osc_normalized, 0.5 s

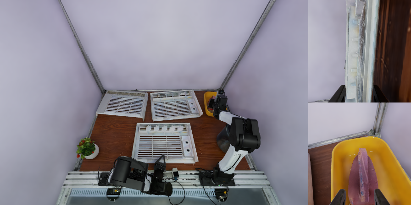R 512 -412 128, 82 -29 -49, -33 -94 1, 40. L 112 13 40, 94 -31 -17, -20 -5 -98, 39. Camera -112 53 891, 63 2 -78, 0 -100 -2

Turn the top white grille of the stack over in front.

[0.000, 0.000, 0.000, 0.000, 0.000, 0.000, 0.14, -0.101, 0.031, -0.172, 0.086, 0.424, -0.069, 0.14]
